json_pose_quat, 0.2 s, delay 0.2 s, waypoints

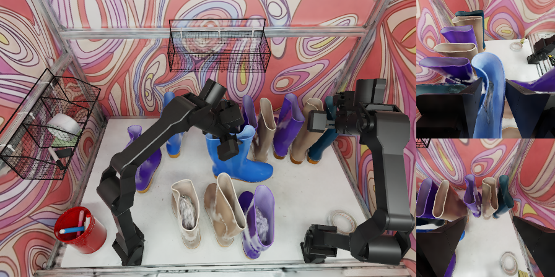R 286 -339 353, 71 -9 -70, -12 -99 1, 86. L 269 -51 313, 18 -69 -70, -98 -12 -14, 30. Camera -208 43 874, 64 0 -77, -1 -100 -1
{"right": {"position": [0.286, -0.339, 0.353], "rotation": [0.025, 0.921, -0.052, 0.386], "gripper": 0.086}, "left": {"position": [0.269, -0.051, 0.313], "rotation": [0.207, 0.670, -0.632, 0.329], "gripper": 0.030}}

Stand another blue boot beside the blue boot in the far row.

{"right": {"rotation": [0.026, 0.921, -0.050, 0.386]}, "left": {"position": [0.260, 0.059, 0.323], "rotation": [0.179, 0.734, -0.560, 0.342], "gripper": 0.000}}
